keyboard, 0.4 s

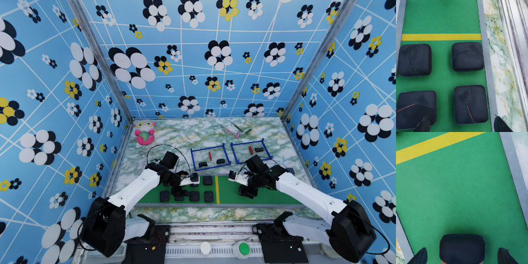R 217 811 301, -32 94 13, 34 -1 94, 68. L -47 783 285, 66 75 -9, -5 -7 -100, 63. Camera 893, -1 77 63, 100 1 0

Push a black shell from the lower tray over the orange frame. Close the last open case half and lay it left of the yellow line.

R> a8 r20 w25 k1 q4 l1 x30 L> d51 s9 e4 x1
